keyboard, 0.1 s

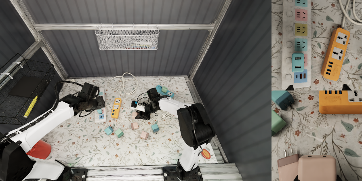R 6 721 376, -70 71 -1, 5 7 100, 39. L -231 628 403, 9 84 53, 96 -22 19, 61. Camera 793, 0 77 63, 100 0 0

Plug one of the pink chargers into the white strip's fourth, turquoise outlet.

R> a12 r8 j3 x13 L> d11 r10 s7 e1 l5
